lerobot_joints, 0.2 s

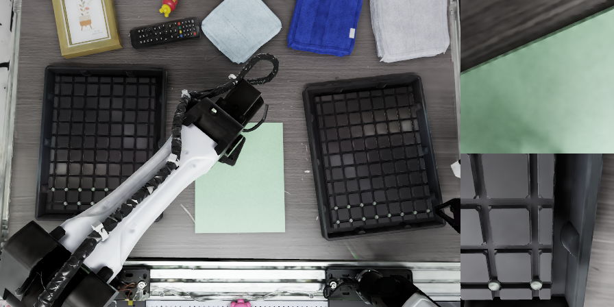R joints -38 83 54 -62 0 -45, 179 -450 75, -1 0 -100, 11 -99 0, 29. L joints -39 124 94 -59 1 -15, 317 48 20, -1 1 -100, -40 -92 0, 19. Camera 259 27 609, 7 -1 -100, 1 -100 1
{"right_j1.pos": -38.4, "right_j2.pos": 82.9, "right_j3.pos": 54.3, "right_j4.pos": -61.7, "right_j5.pos": -0.1, "right_j6.pos": -45.0, "right_grip.pos": 31, "left_j1.pos": -39.3, "left_j2.pos": 124.4, "left_j3.pos": 93.5, "left_j4.pos": -59.2, "left_j5.pos": 0.7, "left_j6.pos": -15.0, "left_grip.pos": 21}

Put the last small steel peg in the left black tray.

{"right_j1.pos": -38.4, "right_j2.pos": 82.9, "right_j3.pos": 54.3, "right_j4.pos": -61.7, "right_j5.pos": -0.1, "right_j6.pos": -45.0, "right_grip.pos": 32, "left_j1.pos": -39.4, "left_j2.pos": 124.7, "left_j3.pos": 93.3, "left_j4.pos": -58.7, "left_j5.pos": 0.7, "left_j6.pos": -14.9, "left_grip.pos": 22}
